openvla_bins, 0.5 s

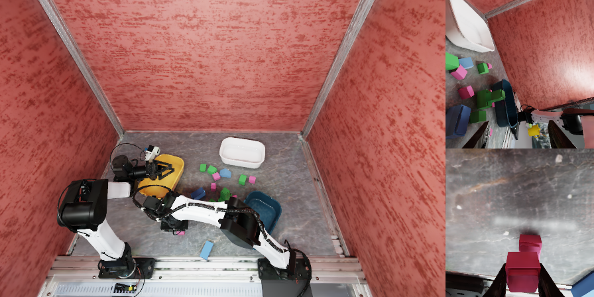R -191 331 819, -8 61 79, 100 0 10, 31. L -227 85 841, 98 -13 12, 7 -36 -93, 61. Camera 906, 0 -63 -78

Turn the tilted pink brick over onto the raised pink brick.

128 128 128 128 128 128 0 128 128 129 127 128 128 165
